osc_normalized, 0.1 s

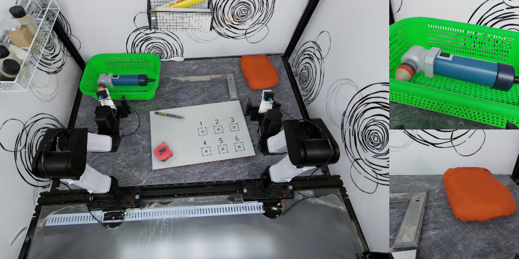R 358 -320 120, 98 -7 -17, -6 -100 2, 93. L 397 313 129, 97 13 -21, 15 -98 10, 79. Camera -158 -16 858, 47 -1 -88, -6 -100 -2

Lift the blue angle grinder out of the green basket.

[0.000, 0.000, 0.000, 0.000, 0.000, 0.000, -1.00, 0.069, -0.001, 0.031, -0.075, 0.041, 0.071, -0.67]
